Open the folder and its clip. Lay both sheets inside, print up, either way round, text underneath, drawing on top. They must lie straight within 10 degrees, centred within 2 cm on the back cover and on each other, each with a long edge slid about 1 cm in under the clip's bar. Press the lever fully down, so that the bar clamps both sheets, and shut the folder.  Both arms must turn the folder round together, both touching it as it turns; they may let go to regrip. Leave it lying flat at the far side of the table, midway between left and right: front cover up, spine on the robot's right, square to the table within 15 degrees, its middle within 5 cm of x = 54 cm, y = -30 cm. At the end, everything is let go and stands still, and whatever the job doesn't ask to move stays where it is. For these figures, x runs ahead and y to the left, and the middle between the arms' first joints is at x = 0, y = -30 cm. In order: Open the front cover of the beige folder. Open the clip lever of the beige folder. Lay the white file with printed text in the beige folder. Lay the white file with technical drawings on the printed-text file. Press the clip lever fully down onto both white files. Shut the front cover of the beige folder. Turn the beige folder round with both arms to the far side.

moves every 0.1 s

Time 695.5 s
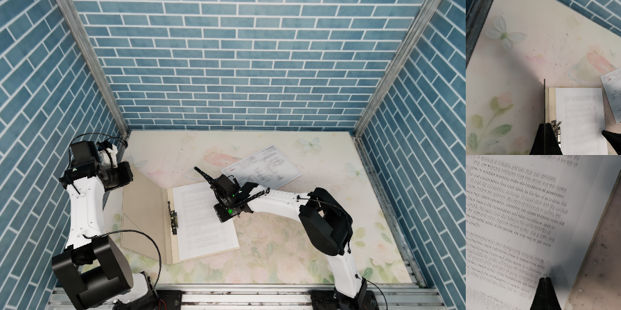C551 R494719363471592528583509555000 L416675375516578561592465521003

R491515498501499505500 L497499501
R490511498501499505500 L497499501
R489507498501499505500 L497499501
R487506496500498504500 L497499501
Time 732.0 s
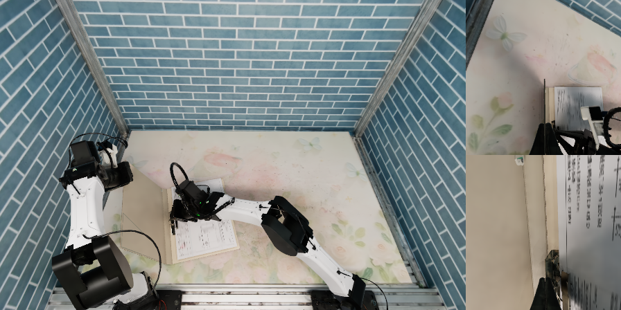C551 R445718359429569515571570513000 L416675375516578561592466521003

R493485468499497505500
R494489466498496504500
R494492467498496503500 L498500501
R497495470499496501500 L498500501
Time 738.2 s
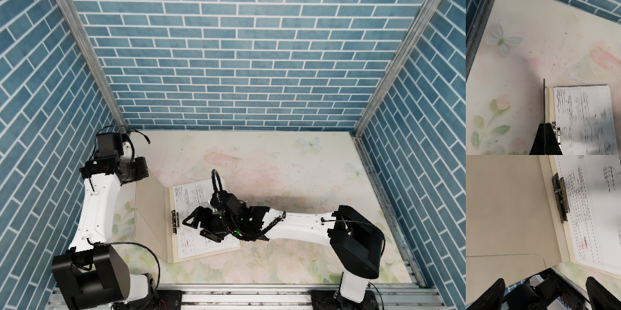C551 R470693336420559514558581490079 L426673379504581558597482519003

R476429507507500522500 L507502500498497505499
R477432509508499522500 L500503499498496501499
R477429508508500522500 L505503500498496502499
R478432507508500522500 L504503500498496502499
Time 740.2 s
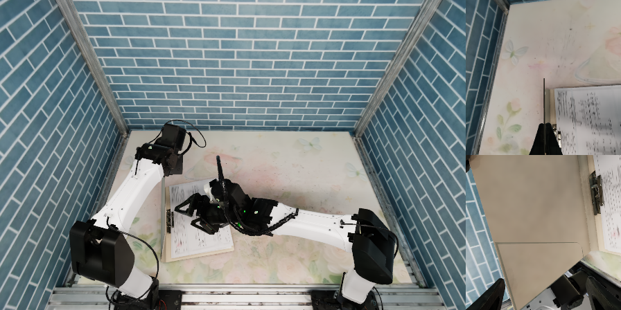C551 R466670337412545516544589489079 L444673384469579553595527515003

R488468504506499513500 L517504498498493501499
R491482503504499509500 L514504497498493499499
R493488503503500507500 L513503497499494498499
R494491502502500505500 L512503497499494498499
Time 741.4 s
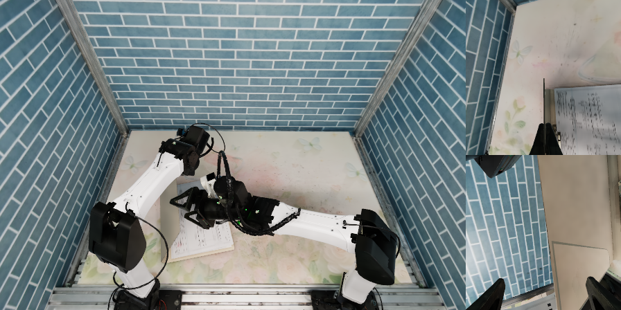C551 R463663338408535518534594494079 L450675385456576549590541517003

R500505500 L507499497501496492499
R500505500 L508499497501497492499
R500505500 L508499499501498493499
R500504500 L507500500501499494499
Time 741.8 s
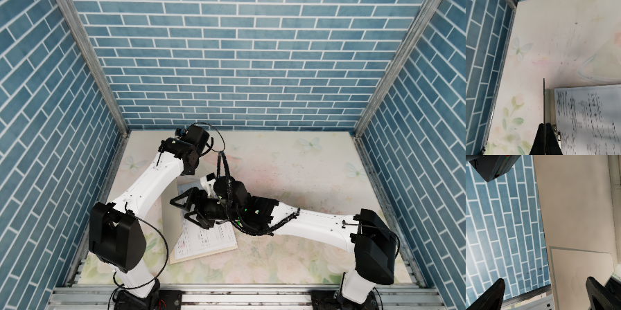C551 R463663338408535518535594494079 L450674384457577547590538520003

R500503500 L507501501501500495499
L506501501501501497499
L505501501
L504501501
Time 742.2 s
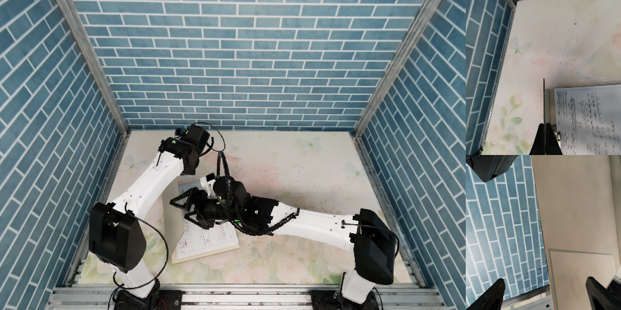C551 R463663338408535518535593494079 L450674384458577547591537520003

L504501501
L503501501
L503501501
L502501501
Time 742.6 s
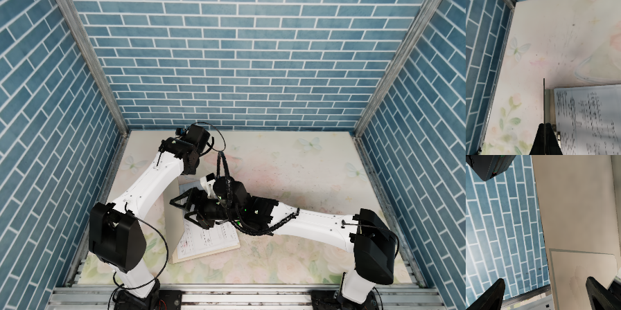C551 R463663338408536518535593494079 L451674384459577548591536520003

L501501500
hold
L500502499
L499502499
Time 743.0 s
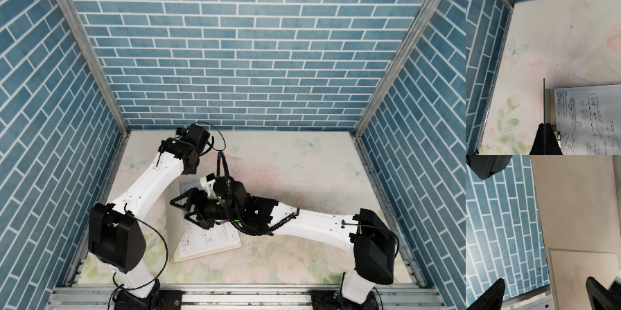C551 R463664338408536518535593494079 L452674385460577549592535520003

L499502499
L499502499
L499502499499500500540
L499502499499500500540
L496499500500499502540
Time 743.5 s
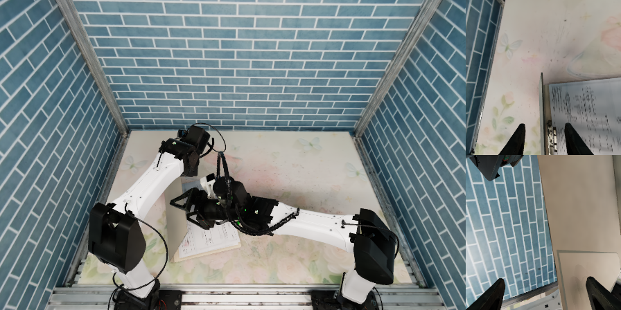C551 R463664338409536518536593494079 L453676384464580547593532517044

L493494502502498504520
L493493502502498504513
L493493503502498504500
L493493503502498504500
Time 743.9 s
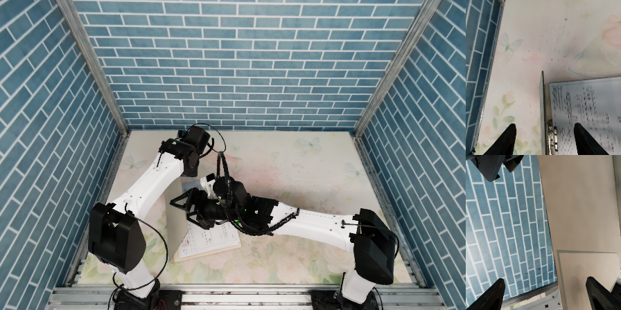C551 R463664338409536518536593494079 L453676383463580547593533518060

L494493503503498503500
L496495503502498502500
L497493502
L498490502501499499500
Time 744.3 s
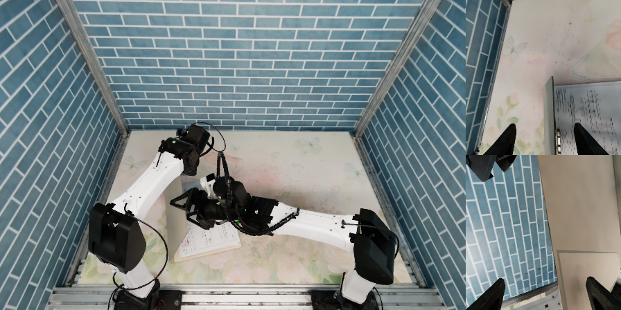C551 R463664338409536518536593494079 L452674384461578548592534519060

L496479501502500496500
L494469500501500493500
L495474499500500493500
R503502501 L496473497500502491500
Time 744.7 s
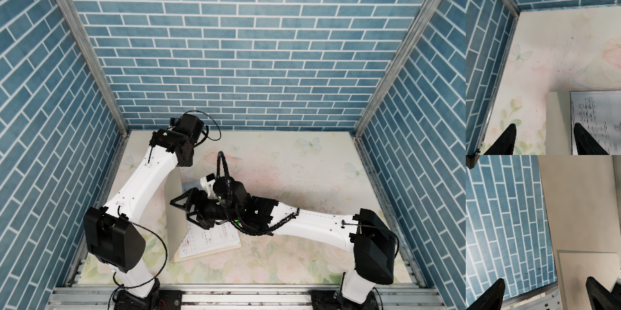C551 R463664338409536518536593494079 L449664386462577551593530524060

R505504503499500500500 L499477494497503491500
R516513509499499498500 L500482494497504492500
R526522514499499496500 L502488495498503493500
R524521512499499496500 L505503495496504495500
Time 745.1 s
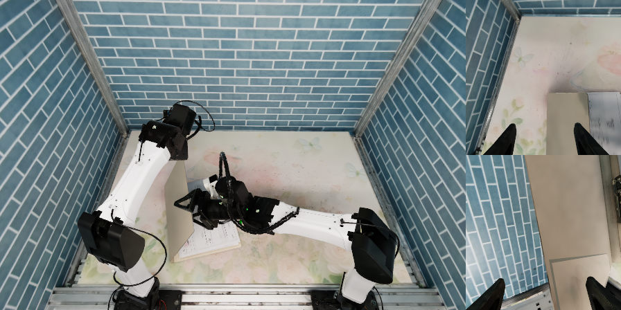C551 R466670340410540517540591492079 L448657386466578552594525524060

R527517512500498498500 L505506494495503496500
R527513510501497499500 L504505496496503496500
R528514509502497499500 L503505496497502496500
R528515510502497500500 L497509491495501494500
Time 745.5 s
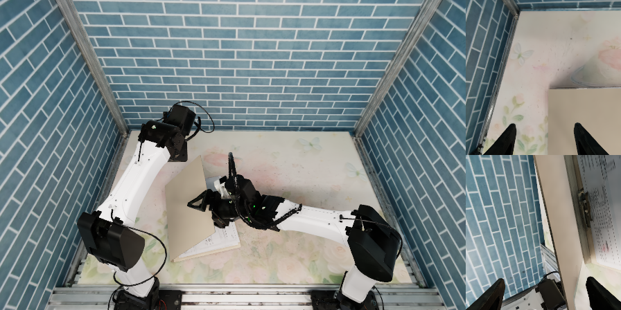C551 R474680344413547516546588490079 L448657384466580550594525523060

R527515511503497501500 L492514485493500493500
R525512509503497502500 L490516482492500492500
R522511508503497503500 L487519474491499490500
R519510507504497504500 L485519469490498488500
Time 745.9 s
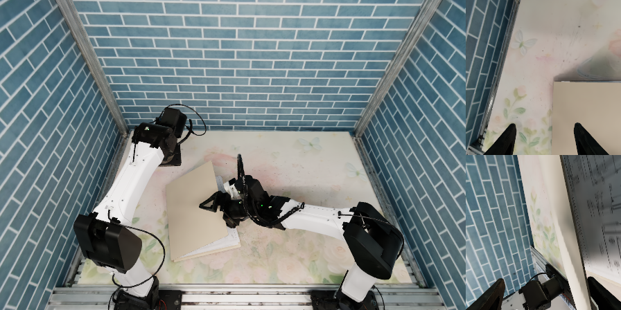C551 R482689348415550515549587489079 L442662380468585542594523526060

R517510506504497504500 L485518468490498488500
R517513505503497504500 L487521466490498488500
R516516505503497504500 L492526464489499487500
R513515503502498503500 L496524467490500488500
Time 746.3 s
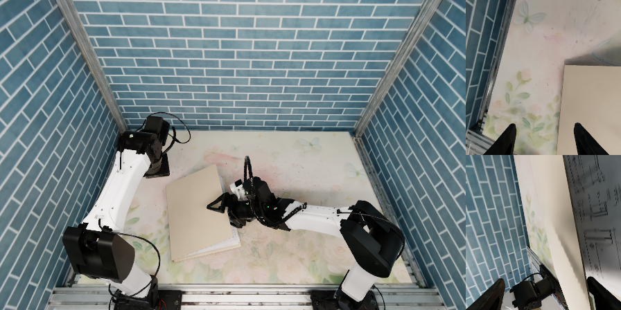C551 R487694350414549514548587491079 L434668370472591531593519530060

R513518503502498502500 L502525467491500488500
R513519502501498502500 L508528466492500489500
R512516502501498502500 L511526469493500490500
R512516502 L511526470494499489500
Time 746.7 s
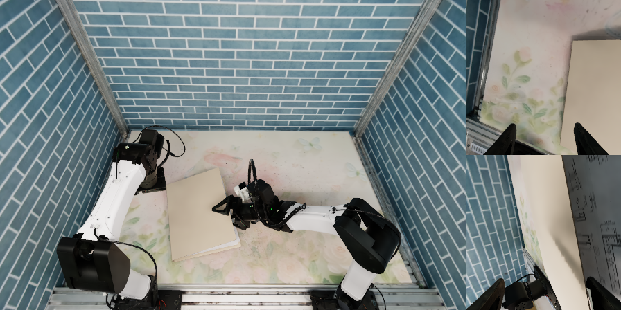C551 R491700351414549514548587491079 L433676361476595522594517530060

R512514502501498503500 L512527470494497489500
R511512501501499503500 L511525473495497490500
R513513501 L512526472495496489500
R513512501 L513528471495495489500
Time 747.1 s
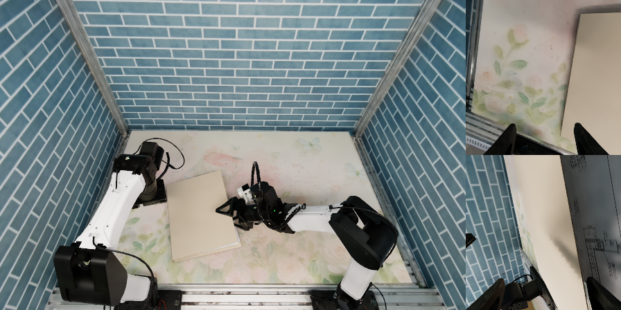C551 R494704352414548514547588491079 L434684352480597514594514531060

R512509500 L512526473495496490500
R514509501 L512527471495495489500
R515508500 L513529470495495489500
R515507500 L512527472495495490500
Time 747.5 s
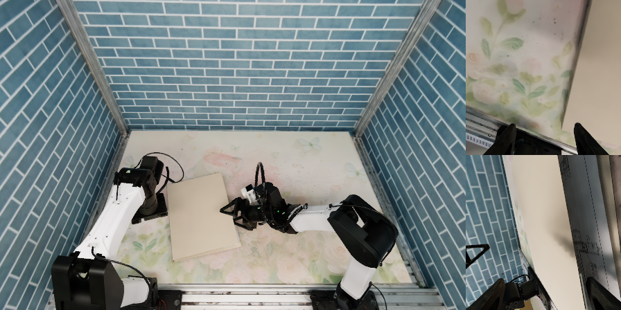C551 R498707353413548515547588492079 L436692342485599507593512534060

R517505500 L512527471494495489500
R517502499 L512526473495495489500
R517500498 L512526472494495490500
R513499496 L512518480496497491500
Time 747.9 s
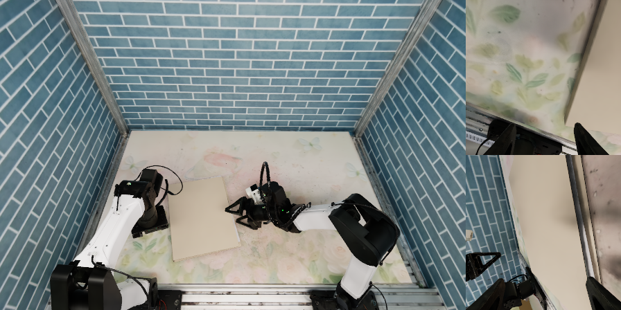C551 R502708355414548515547588491079 L436699335489599501592510537060

R512494495 L511515483497497492500
R513491495 L511515484497497492500
R514489496 L510516482496497492500
R514491495 L510515483496497492500
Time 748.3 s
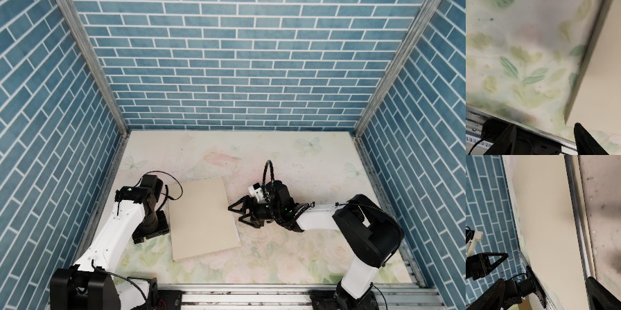C551 R504707355413547516546588493079 L437702332491600500592508538060

R512494493 L509513485496497493500
R512497492 L509512486497497493500
R512497492 L509511486497497493500
R512497492 L509511486497497493500
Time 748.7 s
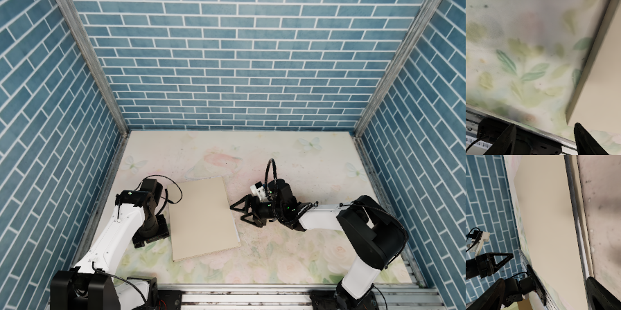C551 R506705356413546515546589493079 L438704329493600498592507540060

R511496492 L509510486496498493500
R510497492 L509509488497498494500
R508498492 L508507490497498494500
R507499492 L508506491498498494500
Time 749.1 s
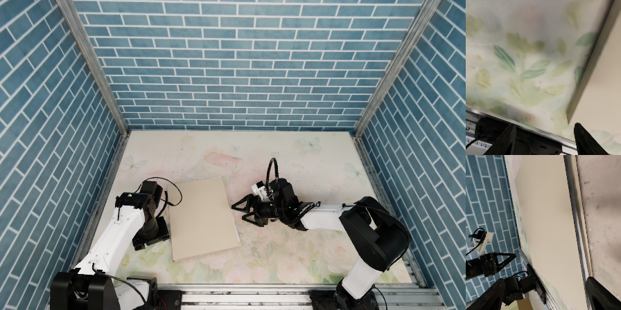C551 R507705356413547515546589493079 L438706328494600498591507540060

R507499492 L508505492498499494500
R507499492 L508505492498499494500
R507499493 L508505492497499495500
R505499494 L506504493497499496500
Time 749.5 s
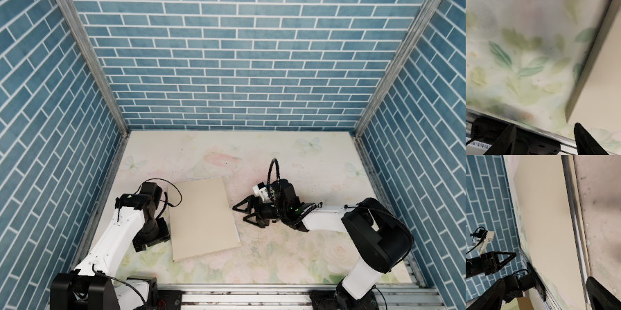C551 R508705354413547514546588493079 L439706327496600497591505541060

R502499497 L504502495498499497500
R501500498 L503502496
L501501497
hold
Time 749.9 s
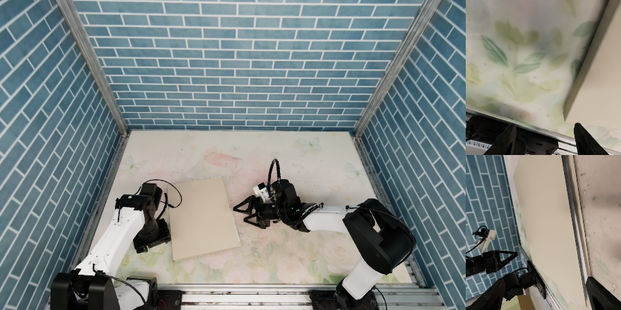C551 R508705354413547513546588492079 L440707326499600496591503541060

hold
hold
R495499513502502493460 L499499499500500500460
R491498527504505486460 L499499499500500500460
